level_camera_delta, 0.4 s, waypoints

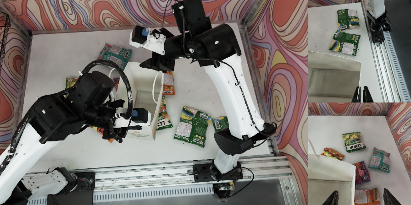R -28 515 316, -76 63 17, 10 -15 98, 55. L -49 570 116, 71 71 -7, -8 -1 -100, 3. Camera 890, 0 95 31, 100 0 0

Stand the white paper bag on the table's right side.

R467507500500488499499 L500501501501500500497
